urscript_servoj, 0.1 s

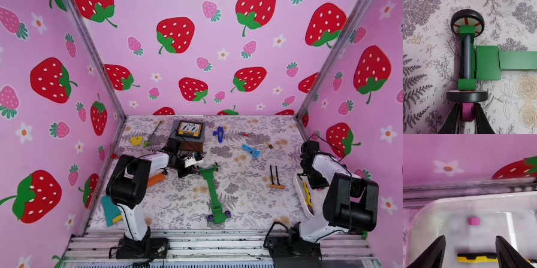R joints -16 89 53 -44 37 74, 251 -483 82, -2 -62 -78, -100 6 -2, 63. L joints -16 107 58 -19 35 56, 340 102 31, 11 -63 -76, -98 -18 0, 17. Camera -122 61 885, 64 0 -77, -1 -100 -1
servoj([-0.2779, 1.5598, 0.9295, -0.7657, 0.6483, 1.2884]) # right
rq_move(82) # right
servoj([-0.2879, 1.8603, 1.0144, -0.3282, 0.6122, 0.9734]) # left
rq_move(208) # left

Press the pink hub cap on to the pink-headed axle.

servoj([-0.2814, 1.5855, 0.8859, -0.7120, 0.6899, 1.2880]) # right
rq_move(79) # right
rq_move(244) # left
